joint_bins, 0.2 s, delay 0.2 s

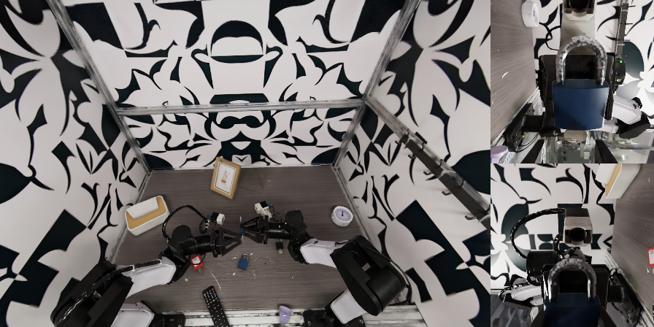R joints 28 92 31 61 -57 91, 256 -5 209, 8 100 0, -2 0 -100, 37. L joints -31 83 22 61 51 -90, 220 17 203, 12 -99 -2, 3 -2 100, 41. Camera -62 -17 877, 70 0 -72, -2 -100 -2

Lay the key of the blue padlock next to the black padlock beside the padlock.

128 128 128 128 128 128 0 128 130 128 129 128 128 114
